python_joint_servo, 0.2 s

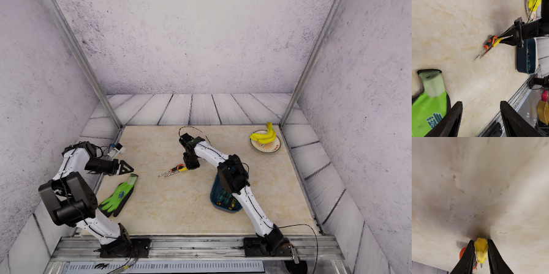R joints 40 146 128 -60 -10 107, 404 57 16, 7 25 -97, -91 -37 -16, 17. L joints 27 98 77 -77 42 40, 299 334 158, 22 -64 -74, -25 -77 59, 51. Camera -131 -44 889, 66 0 -75, 0 -100 -1
right.servo_j([0.698, 2.552, 2.235, -1.053, -0.167, 1.869])
right.gripper.move(0.017)
left.servo_j([0.470, 1.702, 1.343, -1.351, 0.726, 0.704])
left.gripper.move(0.051)

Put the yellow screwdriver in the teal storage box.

right.servo_j([0.691, 2.523, 2.248, -1.095, -0.170, 1.852])
right.gripper.move(0.000)
